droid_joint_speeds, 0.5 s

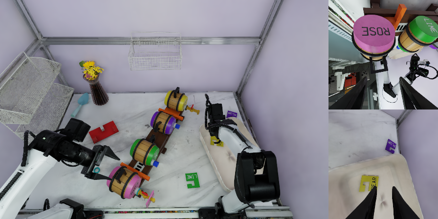R joints 4 88 59 -28 29 -6, 377 -359 126, 49 -46 -74, -11 -88 47, 29. L joints -19 63 66 -82 45 -93, 130 131 241, -10 -72 -68, 94 -30 18, 67. Camera -126 -55 884, 64 -1 -77, -2 -100 0

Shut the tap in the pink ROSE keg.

[0.23, -0.32, -0.11, -0.27, -0.11, 0.02, 0.69, 0.00, 0.00, 0.00, 0.00, 0.00, 0.00, 0.29]
